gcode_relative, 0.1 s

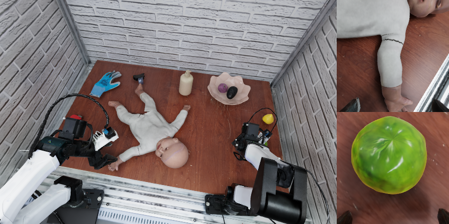R 231 -427 29, 31 -47 -83, -80 -60 3, 87. L 162 182 117, 24 -59 -77, -86 -50 11, 73. Camera -118 -47 846, 56 1 -83, 4 -100 2

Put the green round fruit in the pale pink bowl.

T1 G91 G1 X4.4 Y-8.2 Z-0.1 A0.3 B0.1 C-0.3 S87.9
T2 G91 G1 X0.0 Y0.0 Z0.0 A0.0 B0.0 C0.0 S72.8
